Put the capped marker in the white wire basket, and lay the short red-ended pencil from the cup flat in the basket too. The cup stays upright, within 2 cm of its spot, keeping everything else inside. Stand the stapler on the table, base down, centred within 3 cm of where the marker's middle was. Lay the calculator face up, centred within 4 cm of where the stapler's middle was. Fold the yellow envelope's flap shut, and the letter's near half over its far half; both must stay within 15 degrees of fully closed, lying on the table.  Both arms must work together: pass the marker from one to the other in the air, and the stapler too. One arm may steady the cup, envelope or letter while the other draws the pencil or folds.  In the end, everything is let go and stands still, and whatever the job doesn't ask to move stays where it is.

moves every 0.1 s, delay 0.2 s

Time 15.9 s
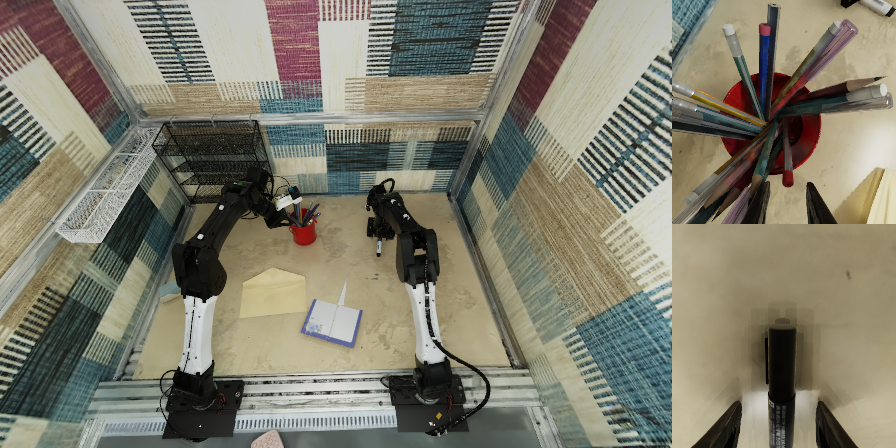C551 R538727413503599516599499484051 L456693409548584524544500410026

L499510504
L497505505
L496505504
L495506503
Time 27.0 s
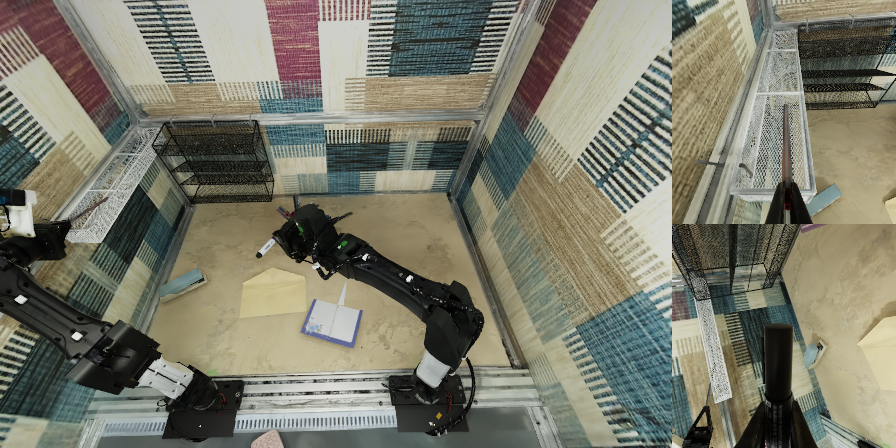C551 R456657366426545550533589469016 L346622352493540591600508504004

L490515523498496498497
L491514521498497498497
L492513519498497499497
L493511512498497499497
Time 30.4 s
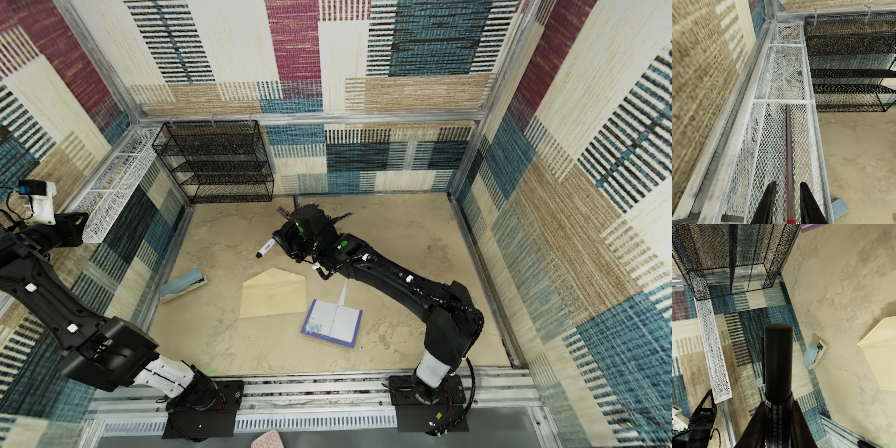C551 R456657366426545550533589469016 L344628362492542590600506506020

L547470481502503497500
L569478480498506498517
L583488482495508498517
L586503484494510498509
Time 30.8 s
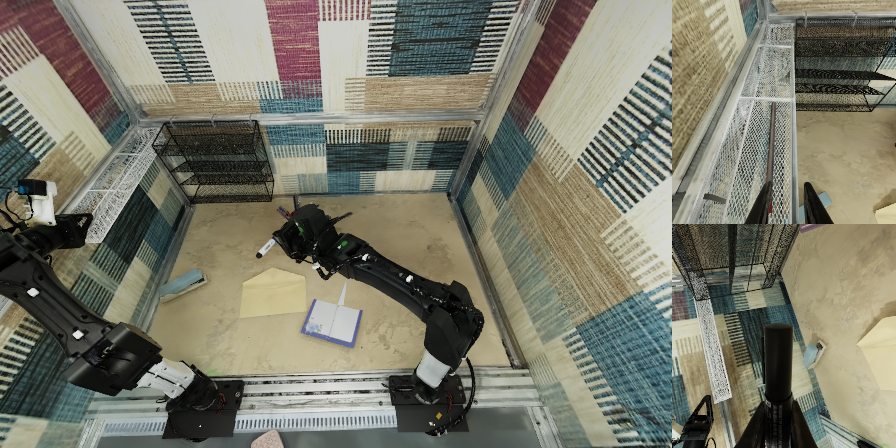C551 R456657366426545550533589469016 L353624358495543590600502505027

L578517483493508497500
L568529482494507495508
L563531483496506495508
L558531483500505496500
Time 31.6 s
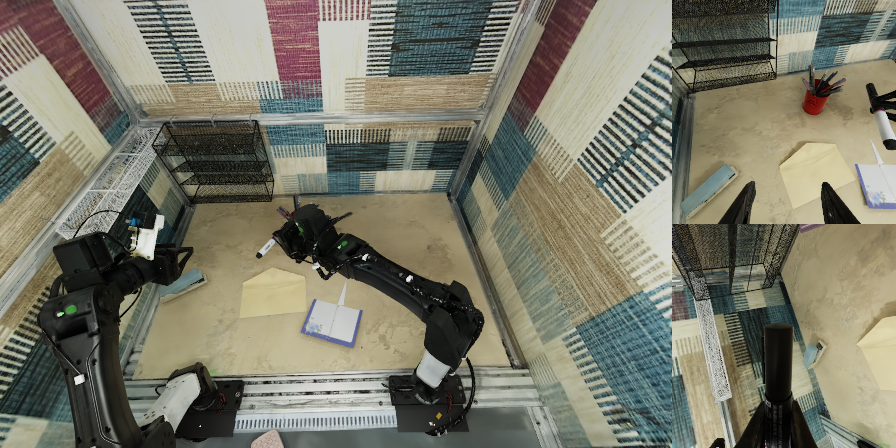C551 R456657366426545550533589469016 L412638342528551581596494471049

L556516497509501492500
L547509513509498493500
L537500529509495493500
L521490547509489493500
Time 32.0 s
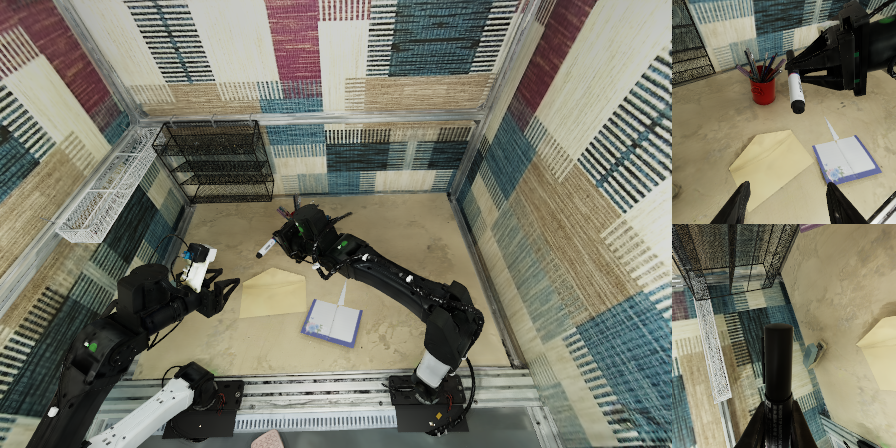C551 R456657366426545550533589469016 L437651331548550572585493448054

L520489551508491493500
L519489550507494494500
L518489549507495495500
L516489542507496495500
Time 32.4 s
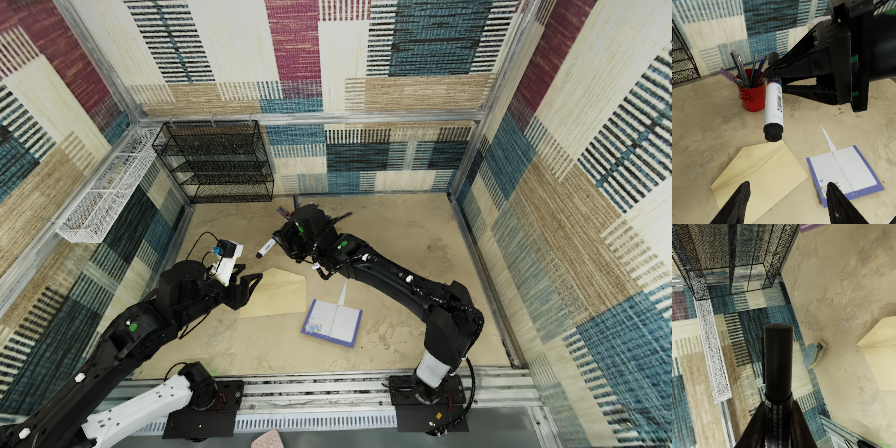C551 R456657366426545550533589469016 L446655340546549574587492451054

L515489535506498496500
L510486525507498496500
L506481517508499495500
L504480512508499496500
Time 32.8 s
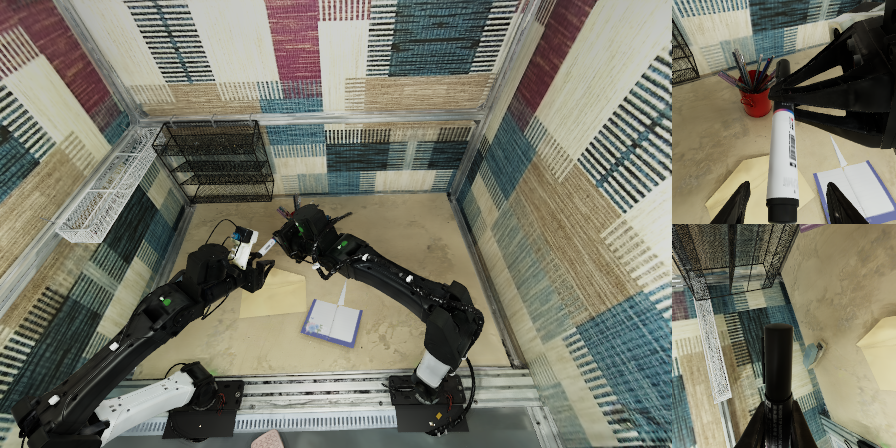C551 R456657366426545550533589469016 L450660351543551574589492454054

L503482511507499496500
L502484510506499497500
L502485510506499497500
L501487509505499498460
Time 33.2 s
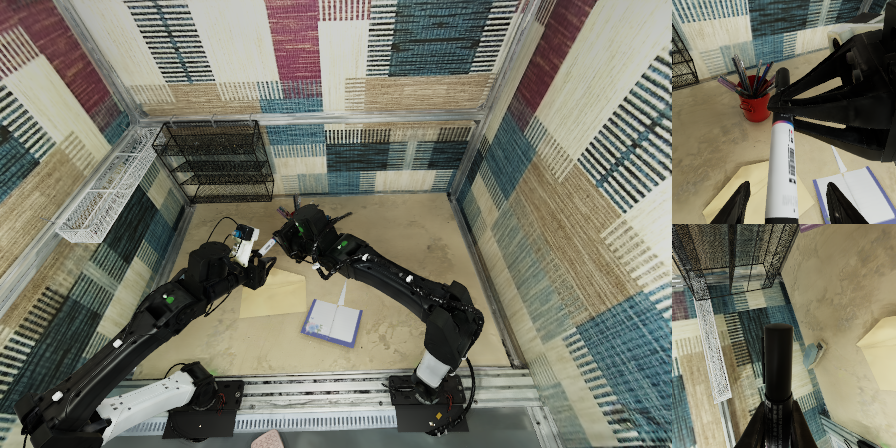C551 R456657366426545550533589469016 L451658352544549575588492454054

L501489506504499498460
L501491504502499499471
L501492502502500499491
L501492501502500499492
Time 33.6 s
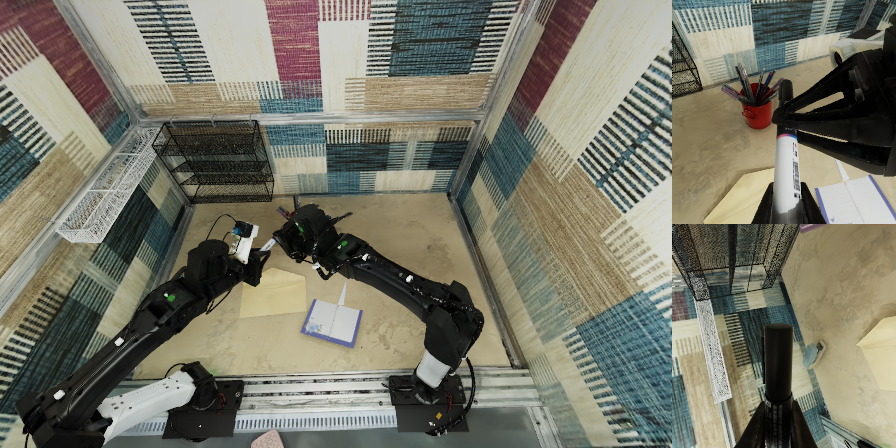C551 R456657366426545550533589469016 L451657354543546577589492455015

R499501498 L501494500501500498492
R499502498 L501494500501500498492
R500502498 L500494500
R500502498 L501494500
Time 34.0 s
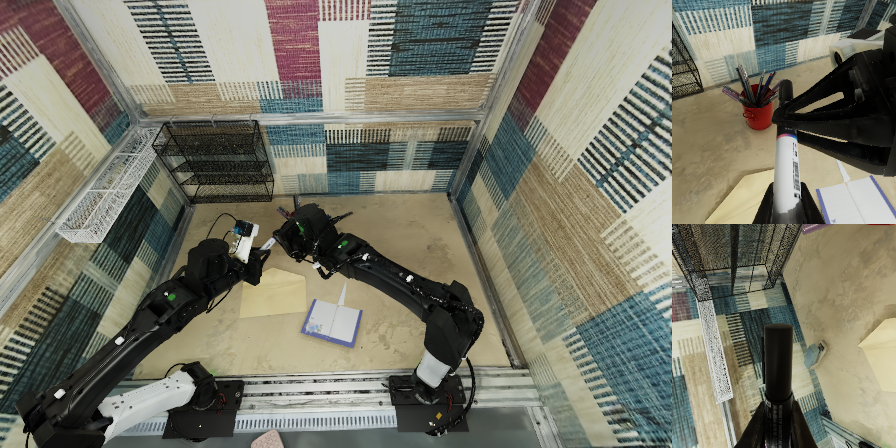C551 R456656366426544551532590469016 L451656354543546577589493455015

R500502498 L501495500
R500502498 L501495500
R500502498 L501495500
R500502499 L501495500
R500502499 L501496500
R500503499 L501496500
R500503499 L502496500
R500502499 L501496500
R500502499 L501496500
R500502499 L501496500
R500503499 L501496500
R500502499 L501496500
R500502499499500500529 L501496501
R500502499499500500529 L501496500
R510497492500499499520 L500498500
R520490487 L498507500500499503490
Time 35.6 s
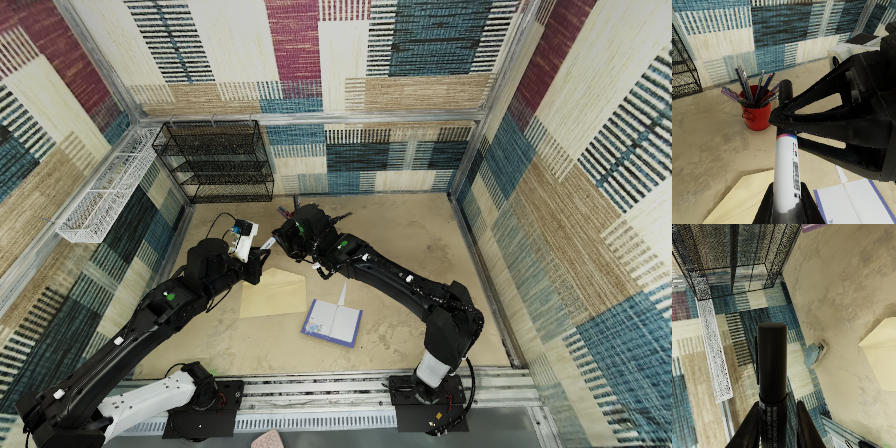C551 R456657366426544550532589469033 L452655354545545577589491454015

R536484476507492498510 L486505497498498506490
R549477468514486496510 L473502496497495509490
R551481471524477494506 L449489495496490512490
R547488478531471492500 L431477494496486515490
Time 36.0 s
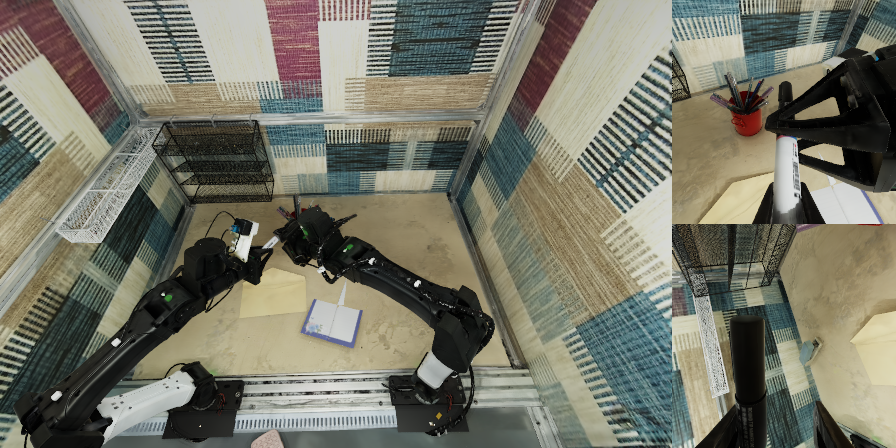C551 R461656361425545549535589472050 L453653353549543576586488451015

R535497487536467492510 L428479486493487517490
R526501489538464492510 L432491481488490518490
R523500488539463493505 L437503481483492517490
R523495488541462495500 L440507483480494516490
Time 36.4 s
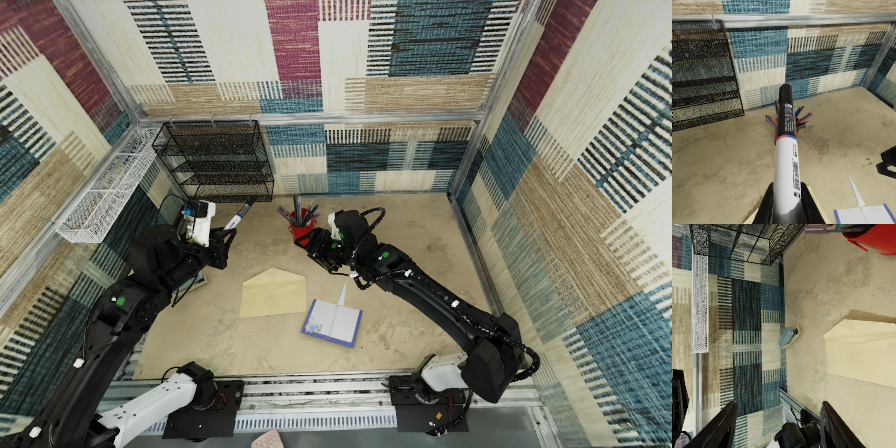C551 R476657355419545539549587501059 L432631354532534588594496467015

R525493486542461495500 L441509486480496514490
R526494485542461495500 L442512490480497511490
R527497484542461495500 L440520494479498508490
R527500485541461495500 L440521496481499505490
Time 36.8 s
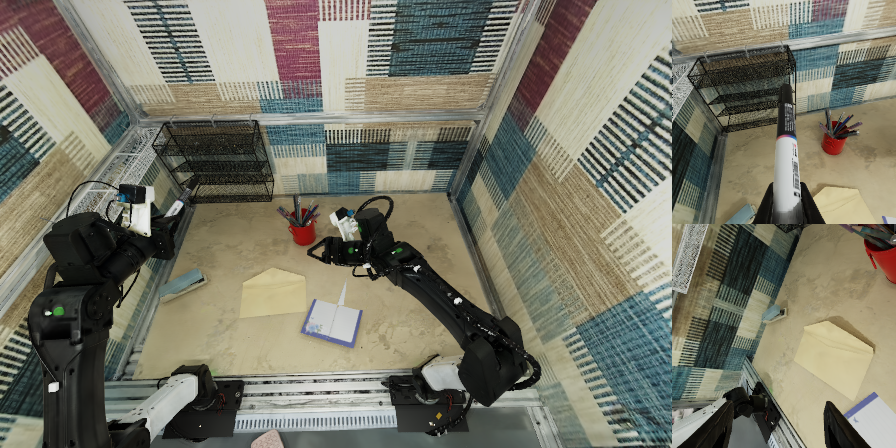C551 R486663354413545521550572548062 L403614350506534594599511489015

R526500488540461495508 L438523498483500502490
R526500490540461495508 L436524499485500500490
R527500489539462495500 L434529502486500497490
R528501488538462495500 L433531503488500496490
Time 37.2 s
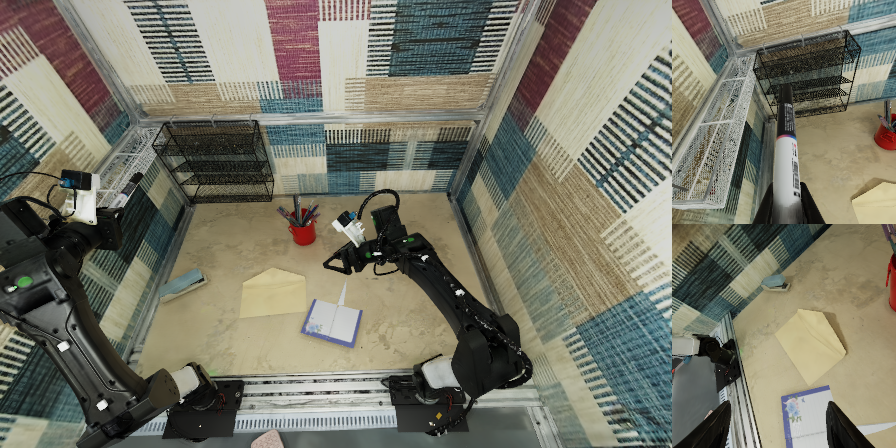C551 R494667352413549508535550579067 L379610351490539592598521502015

R526501489535465496500 L440531503489500495490
R524501492531468497500 L444532503490500493490
R518498494524477499500 L461531502491500491490
R513496498518484500500 L474531501492501490490
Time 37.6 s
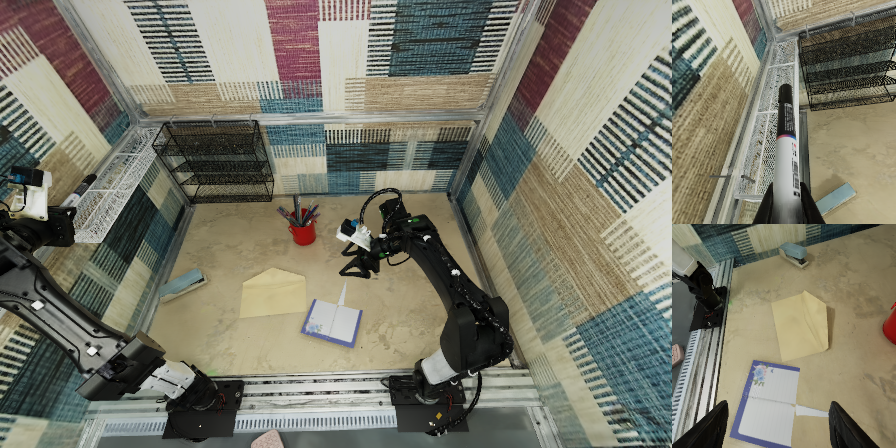C551 R502670351418557495507518598069 L353611352480542589596528509015

R508494499511492501500 L491530500493502489490
R505493502507496502500 L500528500493503489490
R504493504504499502500 L503528500493503488490
R504493505503500502500 L503528500493502488490
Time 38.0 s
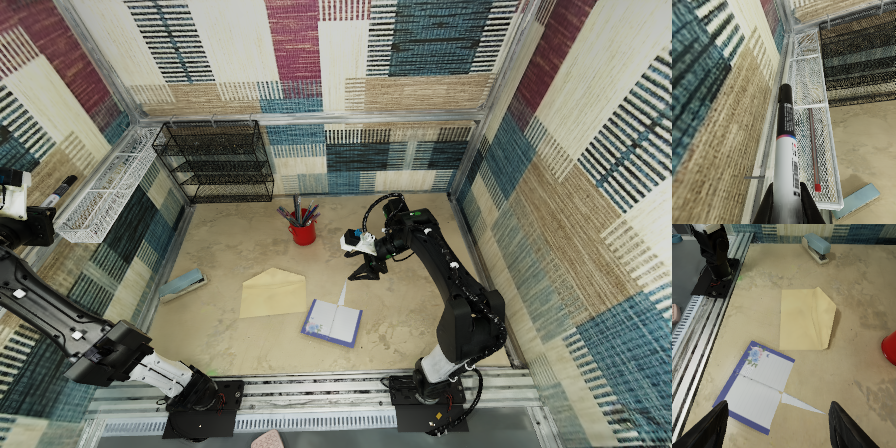C551 R505671349420560489489504599069 L343612352477542588595530510015

R504492506503501502500 L503530500493502487490
R503492506502502502500 L502531500492502487490
R502493505502502502500 L502531500493502487490
R500495502 L502527499493501488490
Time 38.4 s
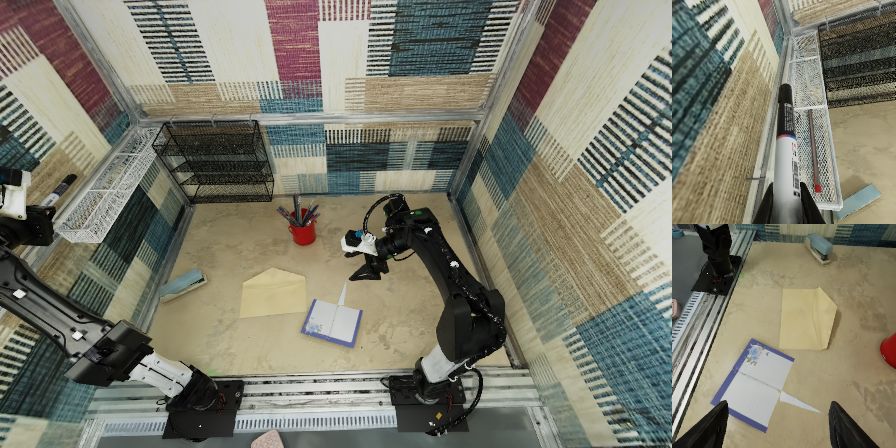C551 R505671349421560490488501599069 L343611353478542588595530510015

R500496501 L504519498495500491490
R499496501 L505509497497500495490
R499496500 L505502497
R499496500 L503500498
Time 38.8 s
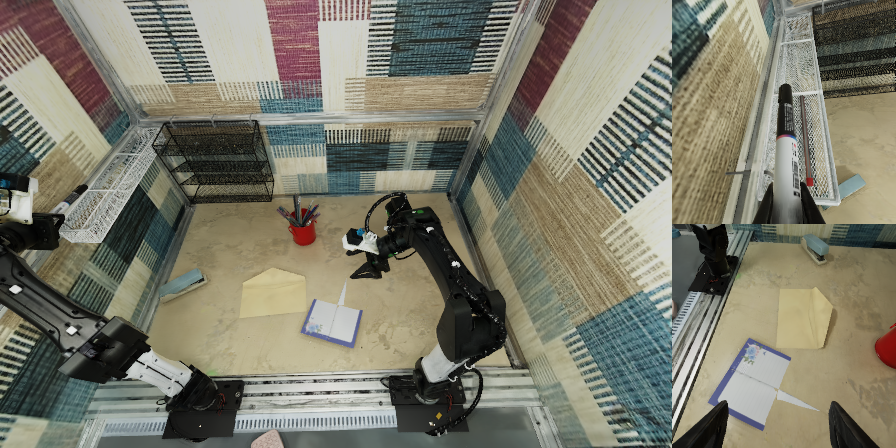C551 R506670350420560491489501599069 L343618353483549586597521507015

R499496500 L502498499
R499497499 L501497499
R499497499 L501497499
R500498499 L501497500
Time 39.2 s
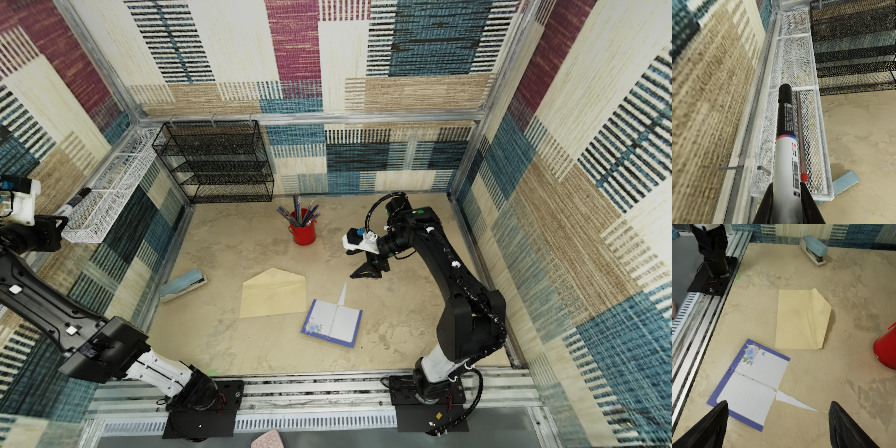C551 R506670350420559491489500599069 L344620353484550585598519507015

R500498499 L501497500
R500498499 L501497500
L501497500
L500497500
L500497500
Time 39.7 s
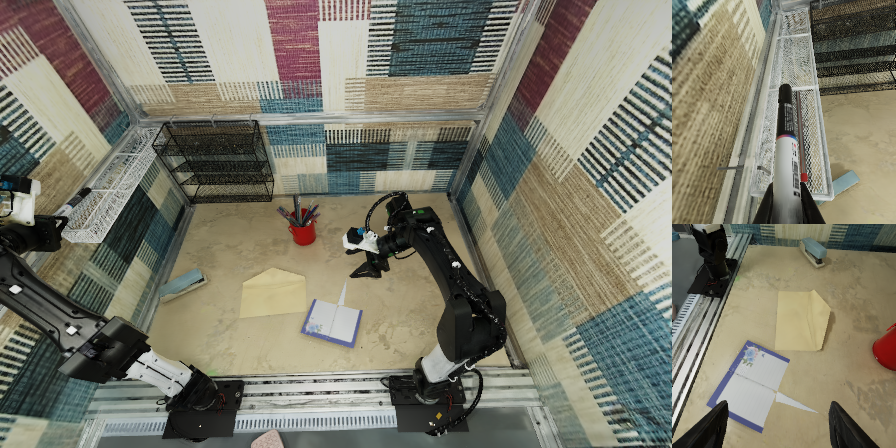C551 R506669350419559491489500599069 L344620353484550585598519507015

L500497500
L500497500
L499506499495498500490
L498514498490496499490
L496520501486495499490
L494526505484495497490
L489529512486496496490
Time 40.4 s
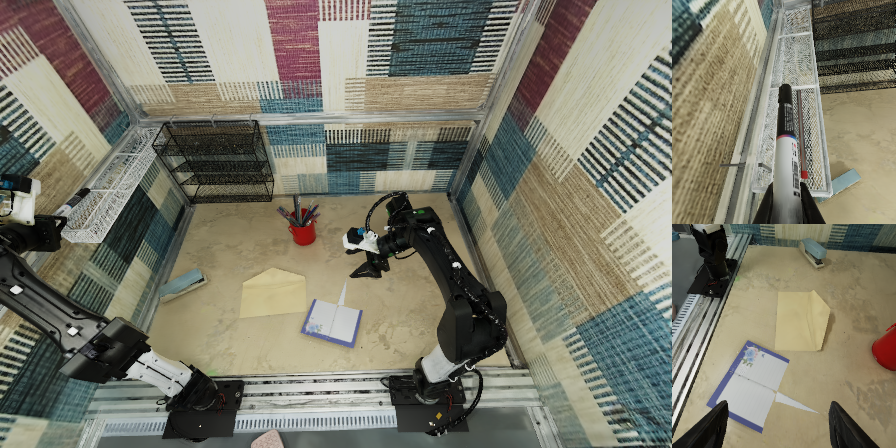C551 R506669350419559492489500599069 L344619352482552584597521508015

L487528516489496496490
L488525519492497496490
L489520521494497497490
L487518522496497498490
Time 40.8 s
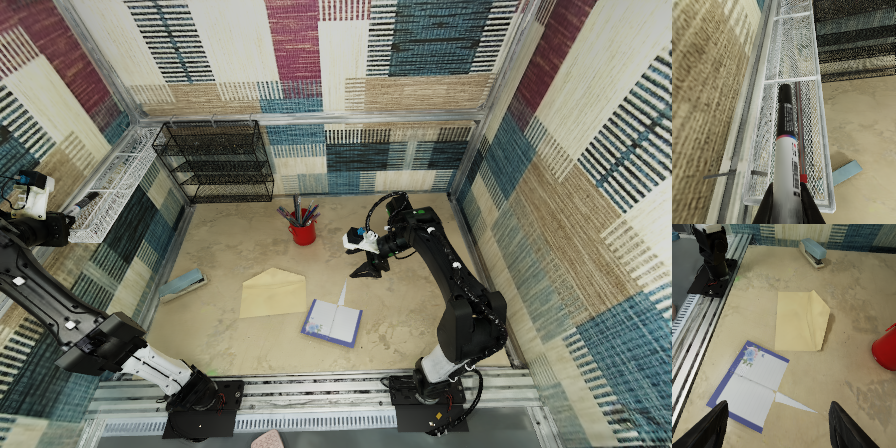C551 R506669350419559492489500599069 L344623356482559578597522506015

L486517524497496499490
L486517522497497499490
L487517522497497498490
L487516517497497498490
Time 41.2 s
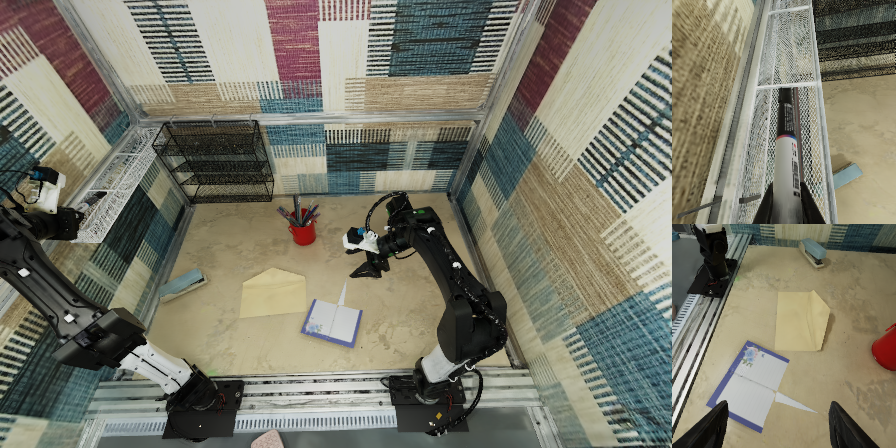C551 R506669350419559492489500599069 L344626361483561577598521505015

L488514512497497498490
L490511507498497499490
L491510505498498499490
L492510505497498499490
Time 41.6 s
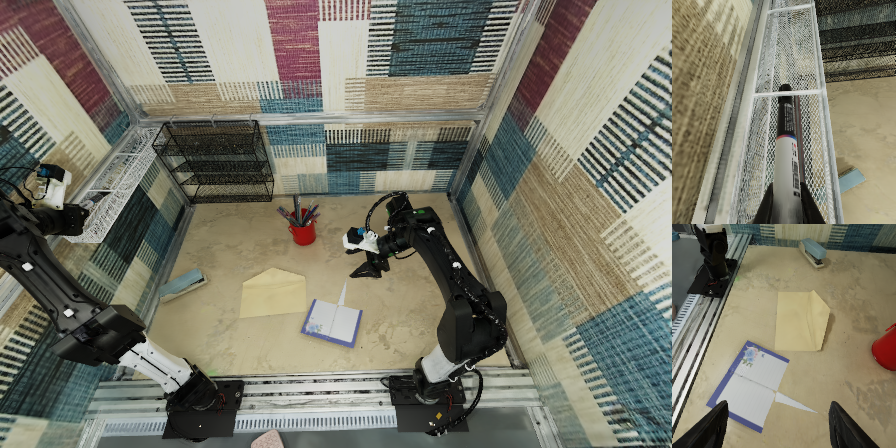C551 R506669350419559492489500599069 L343628365483562577598520506015

L493510504497498498490
L493509504497498498514
L496507503498499499511
L499502501499499500508
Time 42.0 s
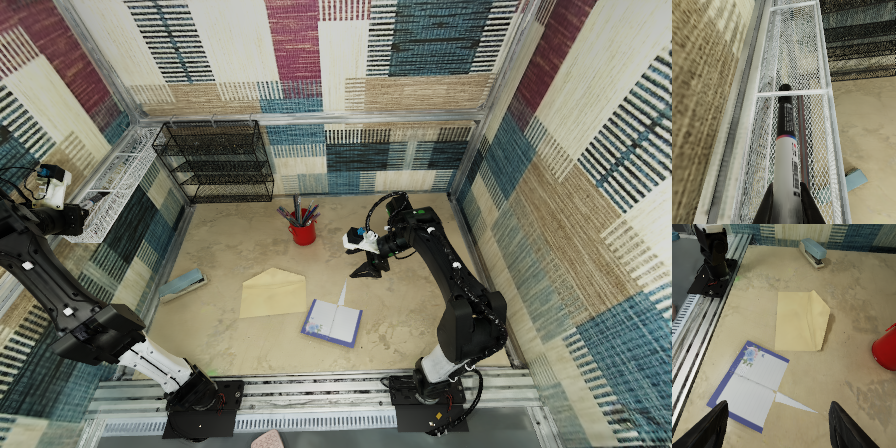C551 R506669350419559492489500599069 L341629366482563576598520506016

L502500499
L501499499
L501499498
L501499498
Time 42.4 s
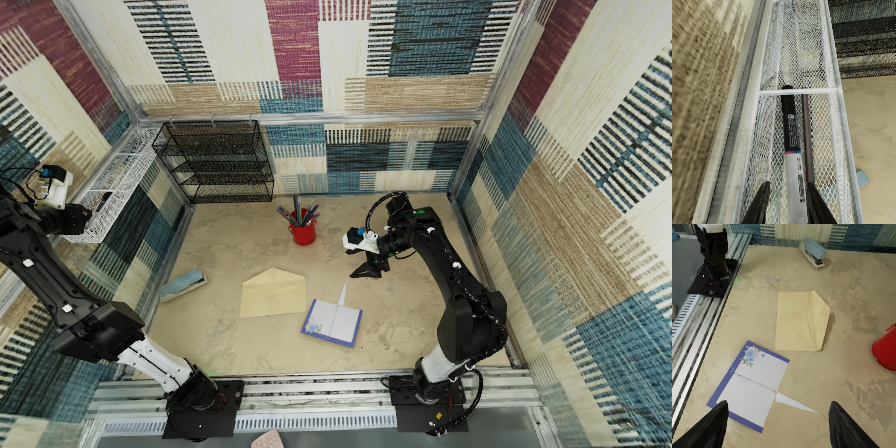C551 R506669350419559492489500599069 L340631367482564575598520507026

L501499498
L501499498
L501499498
L501499498
L501499498
L501499498
L501499499
L502499499
L502499499
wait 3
L506489495505500499500
L511478492510501499500
L523468486515502497500
L532460483519503496500
L550471485516506493513
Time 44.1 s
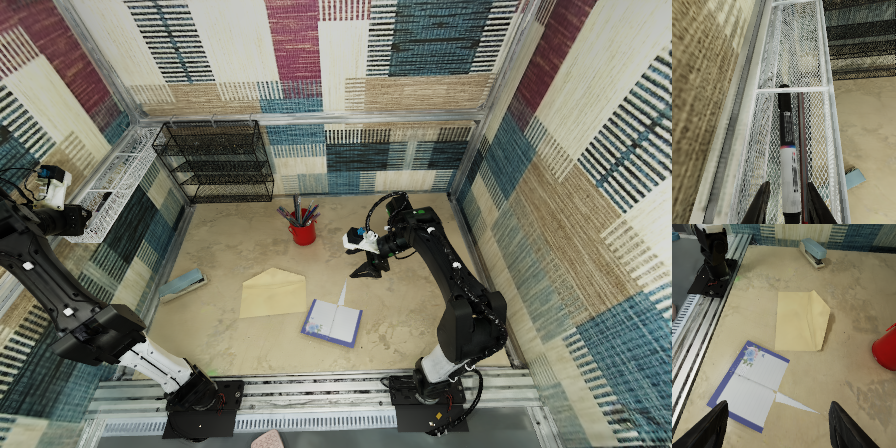C551 R506669350419559492489500599069 L343628364482562576598519508026

L565485490512509490513
L568503496508506488507
L567514501507503487500
L550532508506490488509
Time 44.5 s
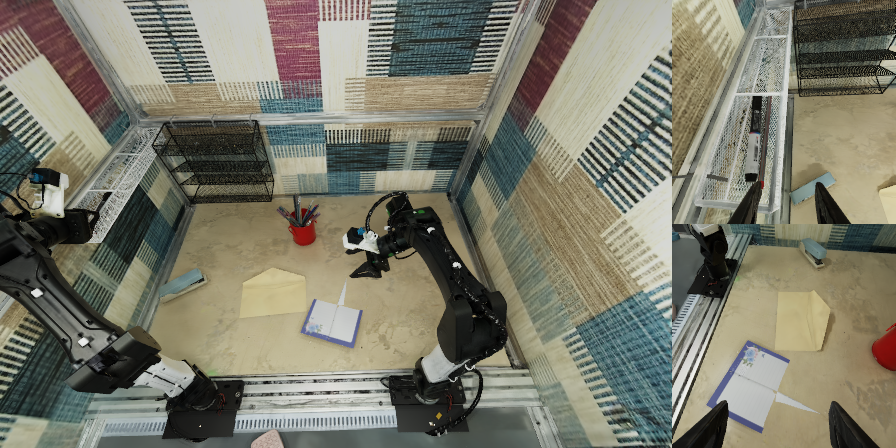C551 R506669350419559492489500599069 L360621356487553584599512507038

L533544513506477489509
L514557519505466490513
L498560524506458491509
L488563527506453492512
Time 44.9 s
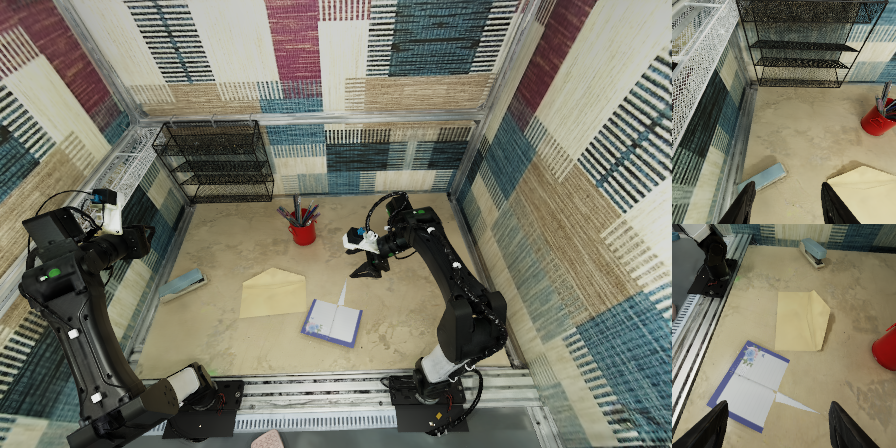C551 R506669350419559492489500599069 L384635354494555583600499508049

L487565527507451493508
L489565525507450494512
L491566523506450494508
L488562520505449494512
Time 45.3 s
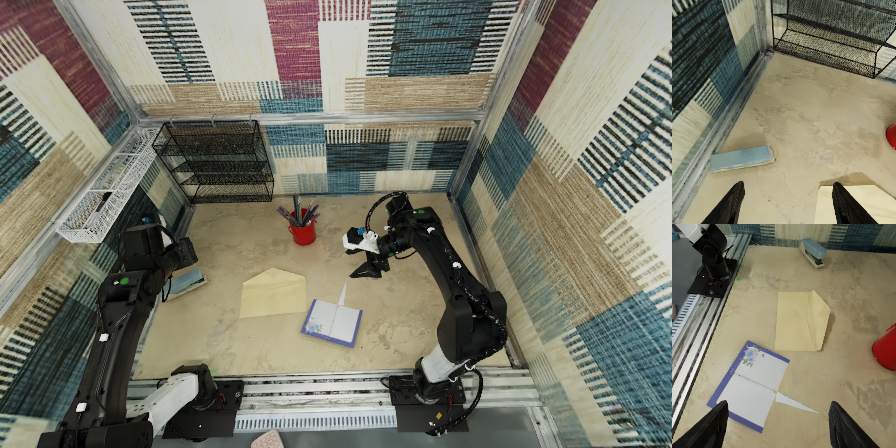C551 R506669350419559492489500599069 L391662359472562573592494539064

L484559515503449494508
L479550510502449495500
L478543506501450495500
L477532504501451496500
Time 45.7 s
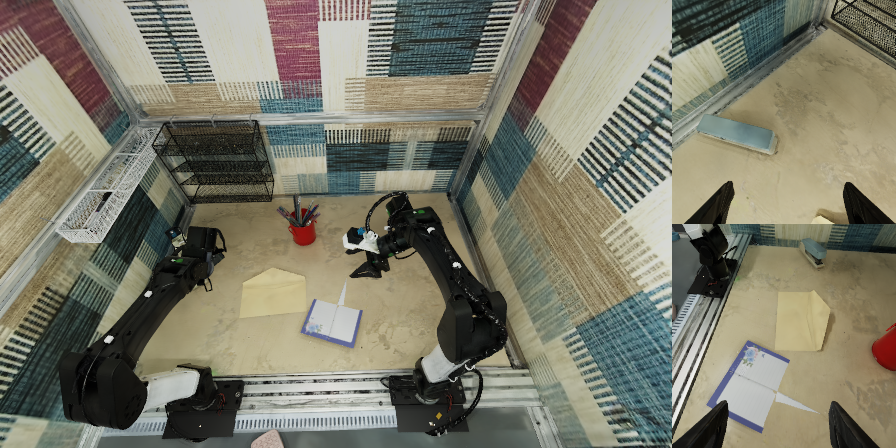C551 R506669350419559492489500599069 L390685364448568551566494575077

L475528500499452497500
L471527495496452497500
L469527491493453498500
L471526489491457498500
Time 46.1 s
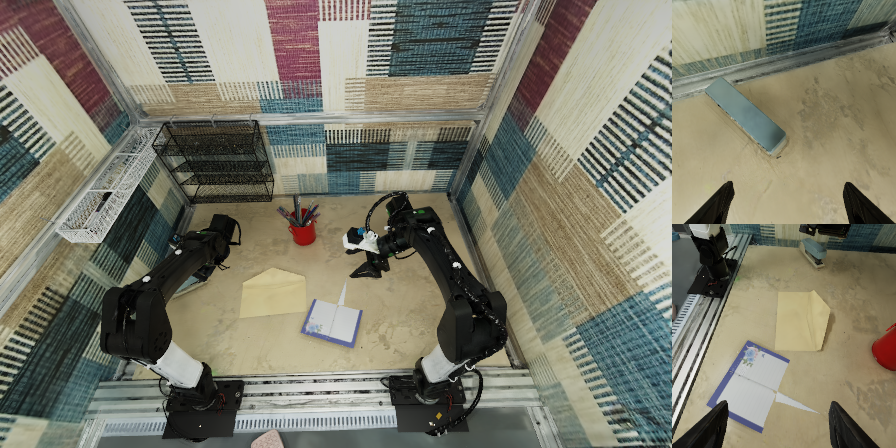C551 R506669350419559492489500599069 L386696369437574523526491596077

L476525488490462497500
L483521488491472497500
L488517489492480498500
L495513487492488499500
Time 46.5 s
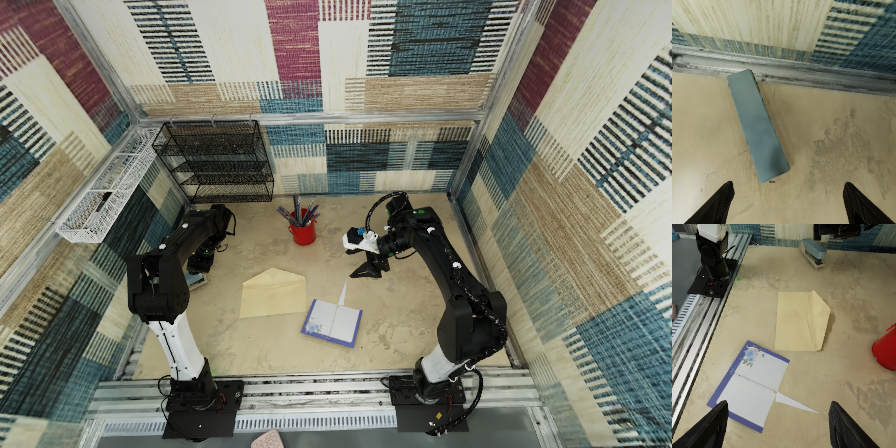C551 R506669350419559492489500599069 L376703373436577493481493598077

L498510488492493499500
L500510487491496499500
L499510488491498500500
L499511489492498500500
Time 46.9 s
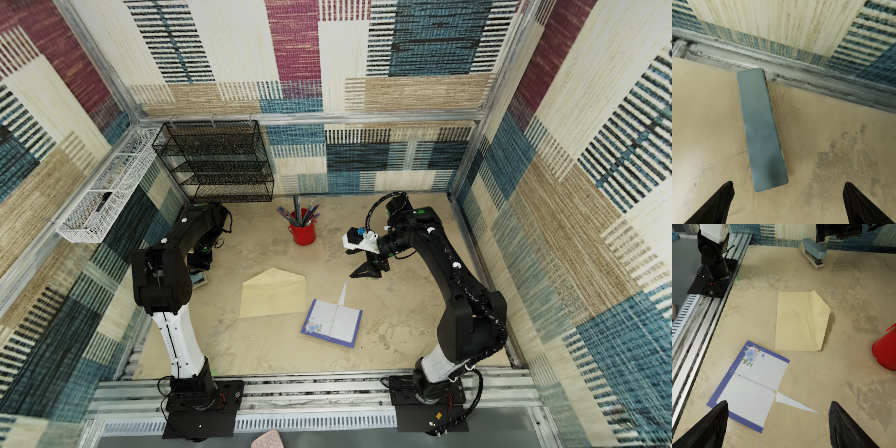C551 R506669350419559492489500599069 L375703372438578488472493596077

L499511490492499500500
L499510491493499500500
L499506493495499500500
L499502495497499500500
